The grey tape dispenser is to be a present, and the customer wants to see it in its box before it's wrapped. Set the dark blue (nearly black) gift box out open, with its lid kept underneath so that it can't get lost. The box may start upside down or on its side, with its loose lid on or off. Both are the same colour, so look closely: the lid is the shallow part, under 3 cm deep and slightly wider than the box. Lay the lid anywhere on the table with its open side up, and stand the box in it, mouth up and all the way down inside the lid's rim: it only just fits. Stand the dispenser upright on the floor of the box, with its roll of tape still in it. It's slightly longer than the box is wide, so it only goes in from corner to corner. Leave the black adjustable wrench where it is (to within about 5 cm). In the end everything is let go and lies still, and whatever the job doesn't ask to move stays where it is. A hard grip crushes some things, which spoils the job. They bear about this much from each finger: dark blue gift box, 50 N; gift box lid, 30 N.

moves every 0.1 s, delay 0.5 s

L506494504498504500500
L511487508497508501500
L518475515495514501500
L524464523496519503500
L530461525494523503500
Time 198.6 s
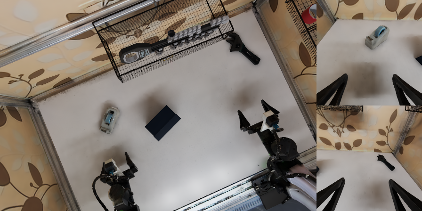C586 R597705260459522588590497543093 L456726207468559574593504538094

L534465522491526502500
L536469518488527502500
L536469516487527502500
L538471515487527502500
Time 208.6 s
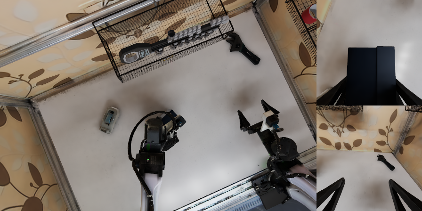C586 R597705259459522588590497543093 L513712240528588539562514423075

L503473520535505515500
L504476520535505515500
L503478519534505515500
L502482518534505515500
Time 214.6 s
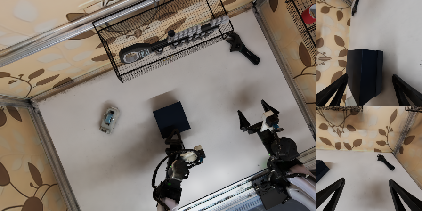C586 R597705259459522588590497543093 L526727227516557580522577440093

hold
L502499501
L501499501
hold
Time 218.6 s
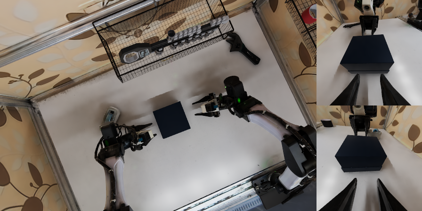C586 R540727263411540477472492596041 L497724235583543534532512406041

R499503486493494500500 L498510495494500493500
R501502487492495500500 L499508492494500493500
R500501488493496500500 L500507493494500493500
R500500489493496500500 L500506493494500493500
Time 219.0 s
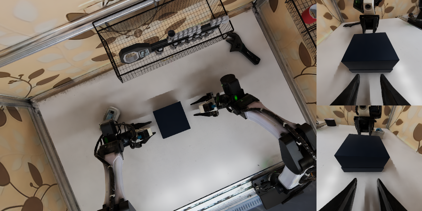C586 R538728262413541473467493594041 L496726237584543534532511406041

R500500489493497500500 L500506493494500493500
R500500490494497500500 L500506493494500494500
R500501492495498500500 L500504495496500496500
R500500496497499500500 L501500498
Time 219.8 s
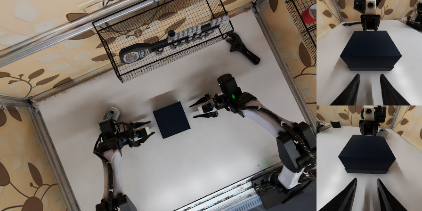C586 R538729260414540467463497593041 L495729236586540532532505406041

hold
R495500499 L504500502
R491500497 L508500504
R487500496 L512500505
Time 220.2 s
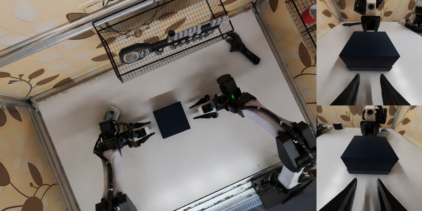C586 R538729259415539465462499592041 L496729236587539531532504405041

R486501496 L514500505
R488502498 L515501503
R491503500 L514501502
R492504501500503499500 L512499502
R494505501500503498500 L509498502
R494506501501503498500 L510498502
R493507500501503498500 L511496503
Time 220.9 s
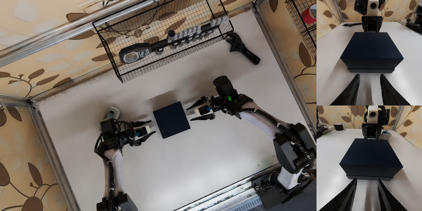C586 R534728257415538464460498592041 L496729237587539532533504406041

R494508500501503497500 L510496502
R497509501501503497500 L508496501
R497509500501502497500 L508496500
R497509500502502498500 L509496499
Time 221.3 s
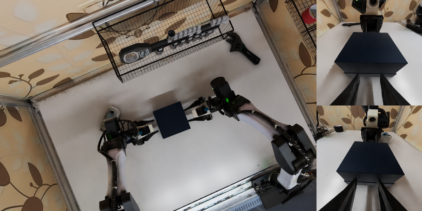C586 R531727256414536463460498592041 L500730238587538531533503406041

R497509500502502498500 L508496499
R497509500502502498500 L508496500
R498508500502502498500 L508496500
R498509500502502498500 L508496500
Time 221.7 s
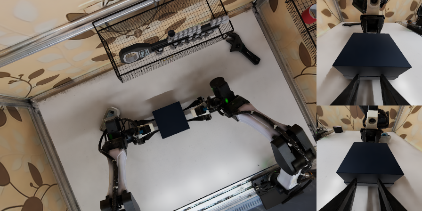C586 R530727256414536464461499592041 L500730239587538532534502406041

R498509500502501498500 L508496500
R496505499502501498500 L509495500
R495501499502501498500 L511495500
R495481499502501498500 L511475500
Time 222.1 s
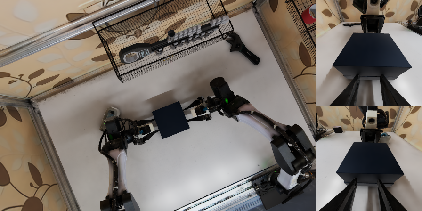C586 R530727256414536464461499592041 L500730239587538532534503406041

R495461498502501498500 L510455500
R496446498503501498500 L511440500
R495432499504501500500 L510431501
R495442500500500501500 L510447500498501497500
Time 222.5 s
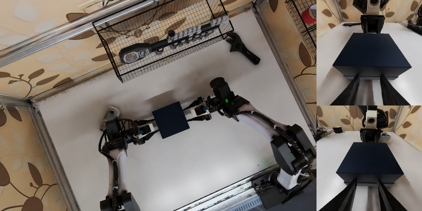C586 R530727256414536464461500592041 L500730239587538532534502406041

R495460498493498501500 L511467497493500493500
R497477496485497500500 L512483494486499488500
R498483495479496500500 L513485493482499484500
R498487494474496501500 L512482495481498481500
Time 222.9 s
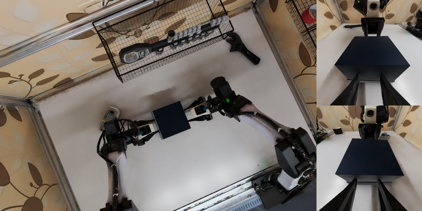C586 R530721256415538464462502593041 L500721239586539533535503406041

R499490493472496500500 L512480496481497478500
R500490492471497500500 L512484497481498476500
R500487492471498500500 L512487497480498476500
R499486492471500501500 L511491498480498476500
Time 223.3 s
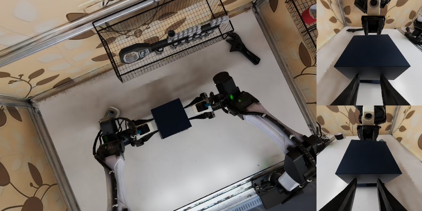C586 R529711258415537463463506593041 L500712239586539533537497407041

R498485494472501501500 L511494498480498477500
R498486495473502501500 L510497498480498478500
R498488495474502501500 L510497498481498479500
R497487496478502501500 L509494500484499482500
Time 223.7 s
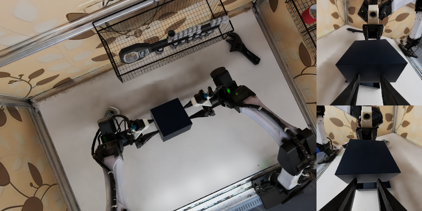C586 R529712259416529454463530588041 L499708239589531532541474412041

R496483498482502502500 L508489502488499484500
R495478500487502503500 L507482505492499488500
R495477500490502503500 L507480504495499490500
R495477499492502503500 L506476506498499493500
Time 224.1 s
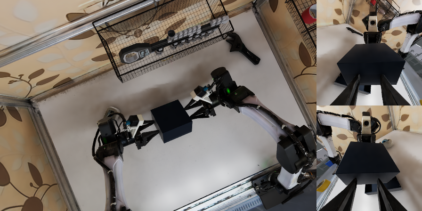C586 R530714258414517451467554577041 L499708239593519532538449423041

R496478499494502503500 L505475506500499494500
R496481499493503502500 L505475506500498495500
R496485499493504501500 L505479505498497495500
R496489499490505500500 L505483505496496494500
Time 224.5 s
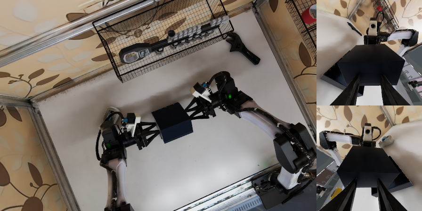C586 R530717257413508452472572563041 L500712239594510534530428438041

R496493499487506499500 L505488505493494493500
R496496500491506499500 L505493505495495494500
R495496500495505500500 L505494505498495497500
R495493501499504501500 L505494506502496499500
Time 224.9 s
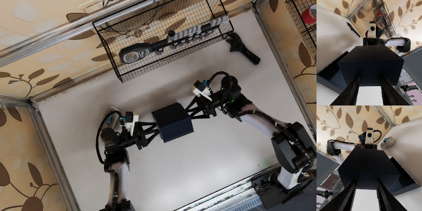C586 R530714257412503453473579555041 L499709239594504535525421444041

R495494501501504502500 L505495506503496500500
R495497500502503502500 L505497506504496500500
R496498499502503502500 L505498506504496501500
R496499499502502501500 L505499505503497501500
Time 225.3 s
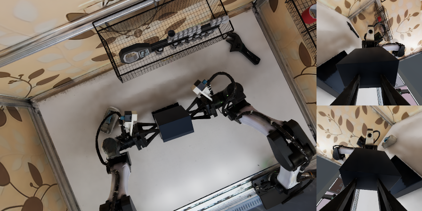C586 R531714255411499455476586546041 L499707240593501537520415452041

R497500498 L505500504502498501500
R497500497 L505499502
R497500497 L505499502
R497500497 L505499502
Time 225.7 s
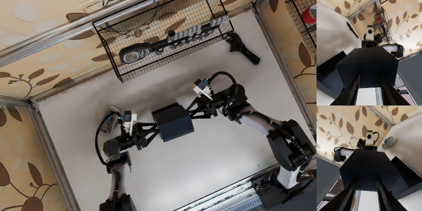C586 R531712256410498456476586545041 L499706240593500537520414452041

R497500496 L504498502
R498500496 L504498502
R497500497497501499500 L503498503498498498500
R496499498493503499500 L502498504495496495500
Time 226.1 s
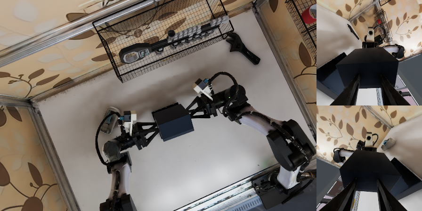C586 R530712257409498458477586546041 L499706240592500539521415452041

R494499500487506498500 L501498506490493492500
R492499502483508497500 L499498506486491489500
R491498502479509496500 L498497507483489487500
R491496503478510495500 L497496508481489486500
R490496504477511494500 L497496509480488487500
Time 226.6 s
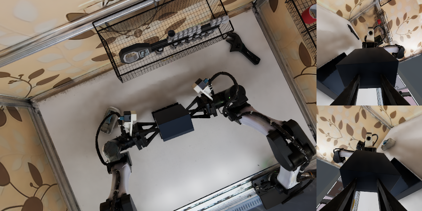C586 R531712257409498459478586545041 L499706240592500540521415452041

R490494505477513494500 L497495508480489487500
R490491507478513493500 L498492507480490488500
R490486507478513493500 L499488507480491489500
R490483509479512492500 L500484506480492490500
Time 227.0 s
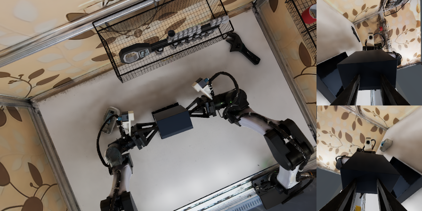C586 R530714257406495467484593532041 L497707242587497549516407466041

R491485508479512491500 L501485505479492490500
R492490507478511490500 L502489504478493490500
R493494505477510489500 L502492503477494491500
R493496503477509488500 L502493503476494491500
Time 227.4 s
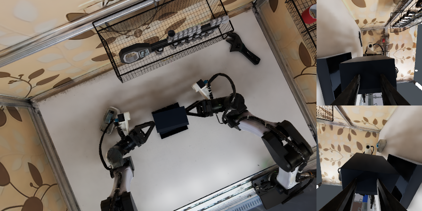C586 R529718256402497480495599509041 L494711245578499562506401490041

R493494502477508487500 L502493503476495491500
R493492502478507487500 L501491503476495491500
R492490503479507487500 L501488504477495492500
R492487503480507487500 L500484506478495493500
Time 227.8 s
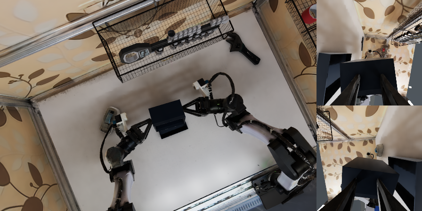C586 R528716258400503494503599488041 L491710247570506571497401511041

R492484503480506487500 L500483506478495493500
R492485501480506487500 L500483505477495494500
R493486500480505487500 L500483503477495494500
R494488498481506487500 L502484501476495496500
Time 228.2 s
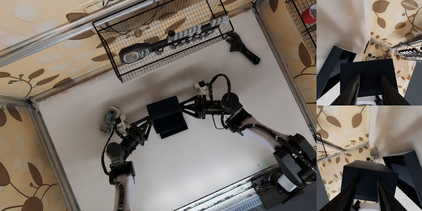C586 R527719258401517503514592464041 L490714248564520575486408536041

R495489498481506487500 L503483500476496497500
R495492497482507486500 L504483499476496499500
R495495497483507486500 L505484498476495500500
R495501496483506484500 L505488496475495501500
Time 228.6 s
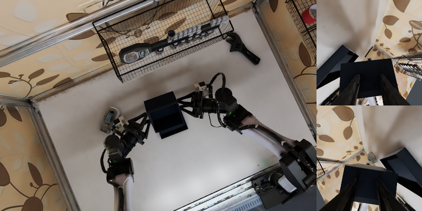C586 R526719260406533508523580444041 L487715250558535574478420555041

R496508495482505483500 L506493494473495501500
R497513490482503483500 L508500491474495499500
R500514484483501484500 L509507486475495498500
R503512474486499488500 L511512478479496497500
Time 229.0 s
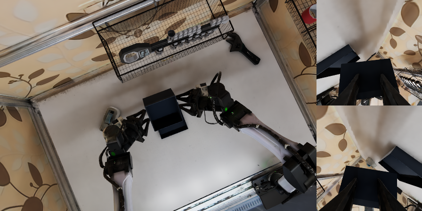C586 R525718261413548512526565429041 L486714252552553568475434571041

R504507472489498492500 L510510477484496497500
R502500476493497497500 L509506481489497496500
R502496479495497500500 L508502483494498496500
R501492480496496502500 L508499484497499496500
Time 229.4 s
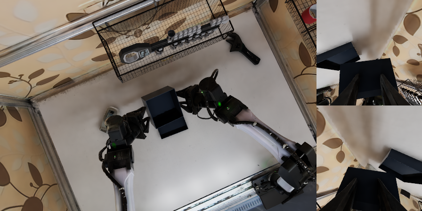C586 R524720263424564513528550418041 L486711253544568558473448581041

R500488482498496504500 L508494486499500496500
R499481486499497506500 L507486490502500496500
R498476489501497507500 L506482493504500496500
R497473491502498508500 L506482493504500495500
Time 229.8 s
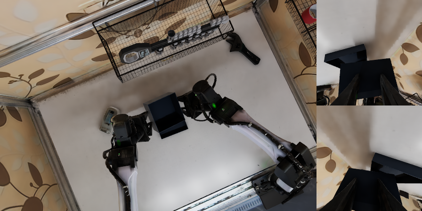C586 R526726258433574508532538413041 L488716248541577548471461587041

R497472493502498508500 L505482494504500495500
R496472496502498508500 L504482497504500495500
R495471499502497508500 L503481499505500496500
R494470500503497508500 L503480501504500496500
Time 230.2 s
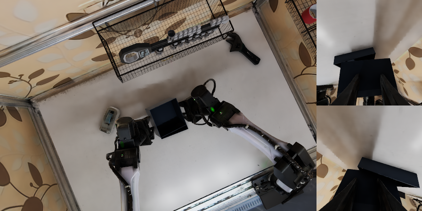C586 R528731252436577504534533412041 L490721243540580544470466589041

R494470500503497508500 L503480501504500496500
R494470500503497508500 L503480501504500496500
R494470500503497508500 L503480501504500495500
R494473500502497507500 L503483500503501496500
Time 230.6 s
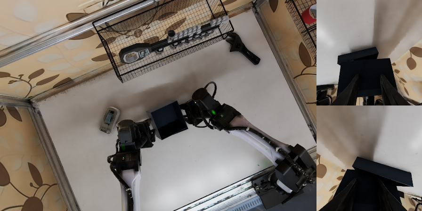C586 R529731250436577503534532412041 L491721241541580544470466589041

R494479499501497506500 L503489500502501496500
R495487498500497505500 L503497499500501496500
R495492498499498504500 L503500499499501496500
R495493498499498504500 L504501499499501497500
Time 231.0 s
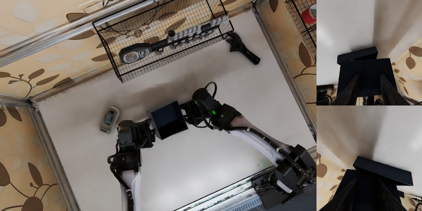C586 R529730250435576504534533412041 L491720241540579546470465588041

R495494498499498503500 L504501500
R495494498500498503500 L503502500
R495495498 L503502500
R495495498 L503502500
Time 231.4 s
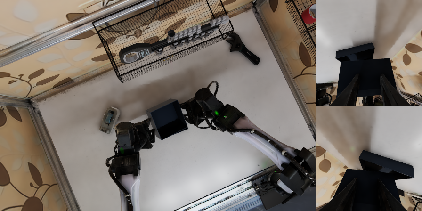C586 R529726251433574505533536413041 L491716242541577548469462587041

R495495498 L503502500
R496498496499498502500 L504506498
R497501494499497502500 L505509495499500498500
R500504490498497501500 L507513491498499498500
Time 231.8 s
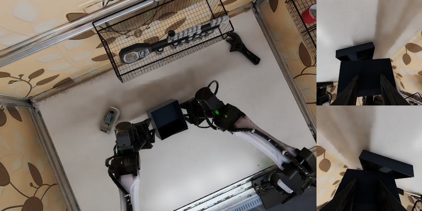C586 R529726251433574504534536413041 L491716242542577548468463587041

R502508487497497500500 L510516488497499497500
R505507483496497500500 L513512485496499497500
R507506481496498499500 L516507485497500497500
R509506482496499499500 L519504486497501497500
R511507484495500498500 L520504487497501497500
R512508488494500497500 L521507492496502497500
R513509491493500496500 L522511494495502496500
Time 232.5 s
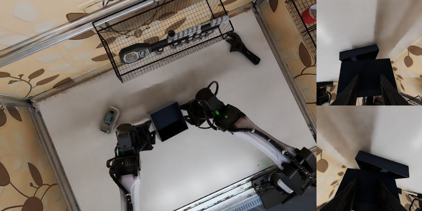C586 R530727249433574502536534413041 L492720239543577547466466588041

R514510492492499496500 L523513495494502496500
R515511491492499496500 L523516495493502495500
R514513489491499496500 L521520494492502495500
R513515488491499496500 L520525493491502495500
